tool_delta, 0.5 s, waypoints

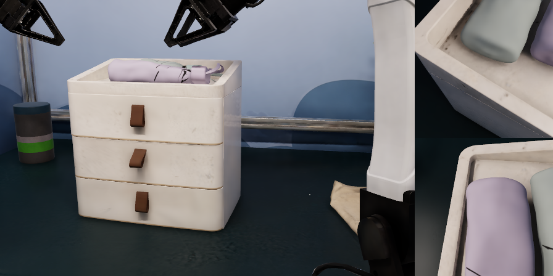R -45 9 693, -77 63 13, 18 1 98, 67. L -266 10 772, 74 65 19, 26 -1 -97, 67. Camera 314, 0 24 97, 100 0 0

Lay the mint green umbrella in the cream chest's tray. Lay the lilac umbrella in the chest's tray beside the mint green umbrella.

done
